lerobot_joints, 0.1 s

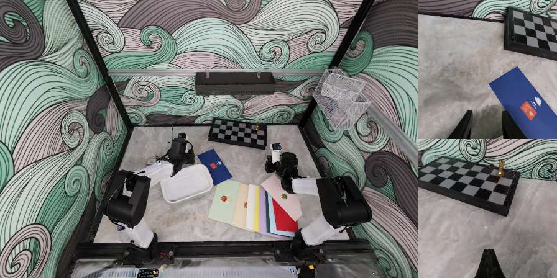R joints 6 92 31 34 -4 -3, 414 -251 96, 88 16 -44, 18 -98 1, 0. L joints -18 96 54 1 -1 -16, 430 161 113, 73 -22 -65, -12 -97 19, 35. Camera -151 66 890, 66 -1 -75, -1 -100 0
{"right_j1.pos": 5.5, "right_j2.pos": 92.4, "right_j3.pos": 31.3, "right_j4.pos": 34.1, "right_j5.pos": -4.0, "right_j6.pos": -2.5, "right_grip.pos": 0, "left_j1.pos": -18.2, "left_j2.pos": 95.8, "left_j3.pos": 54.2, "left_j4.pos": 0.8, "left_j5.pos": -1.5, "left_j6.pos": -16.3, "left_grip.pos": 38}

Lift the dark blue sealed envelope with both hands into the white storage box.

{"right_j1.pos": 7.9, "right_j2.pos": 95.7, "right_j3.pos": 40.6, "right_j4.pos": 18.7, "right_j5.pos": -9.3, "right_j6.pos": -1.6, "right_grip.pos": 0, "left_j1.pos": -28.1, "left_j2.pos": 106.1, "left_j3.pos": 76.0, "left_j4.pos": -29.6, "left_j5.pos": -4.0, "left_j6.pos": -31.9, "left_grip.pos": 38}
